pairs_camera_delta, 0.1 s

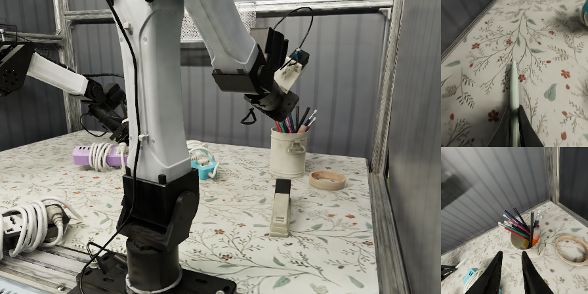R 135 -97 762, 37 8 93, 75 56 -35, 26. L -267 -4 1085, 71 67 21, 3 27 -96, 11. Camera 298, 0 -96 -26

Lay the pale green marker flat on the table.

R: position x=+28 y=+12 z=+3 rotation rx=+6.0 ry=-4.4 rz=-9.7 | L: position x=-3 y=+3 z=-1 rotation rx=-0.8 ry=+0.4 rz=+0.1 grip=-11
